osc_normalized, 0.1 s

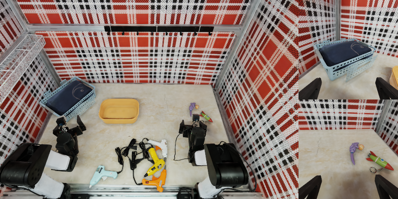R 377 -316 92, 95 -12 -29, -11 -99 4, 87. L 356 349 141, 93 36 -5, 36 -93 7, 87. Camera -116 -71 894, 64 -1 -77, 0 -100 1

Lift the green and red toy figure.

[0.017, -0.019, -0.003, -0.025, 0.062, 0.028, -0.08, 0.000, 0.000, 0.000, 0.000, 0.000, 0.000, -1.00]
